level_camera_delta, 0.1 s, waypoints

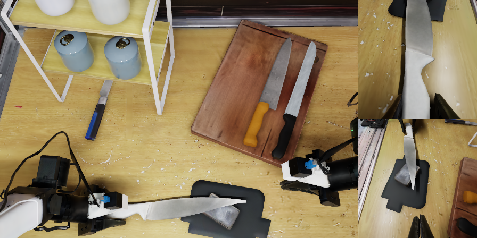R 198 729 204, -76 65 1, 2 0 100, 0. L -170 835 170, 75 66 4, 6 -1 -100, 38. Camera 855, -3 90 44, 100 4 0

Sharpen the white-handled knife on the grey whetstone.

R499500500499499501500 L500500500500500501462
